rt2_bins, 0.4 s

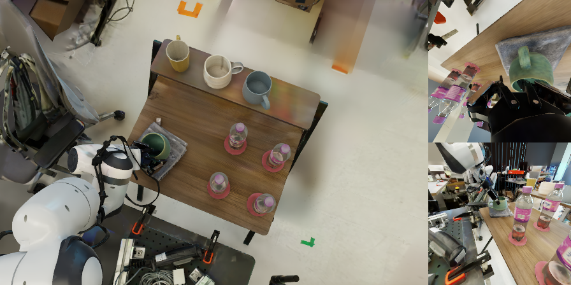R 528 179 100, 39 -45 -80, 50 84 -23, 44. Camera 391 -90 1264, 22 10 -97, 40 -91 0

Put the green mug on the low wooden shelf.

0 128 128 128 128 128 128 128
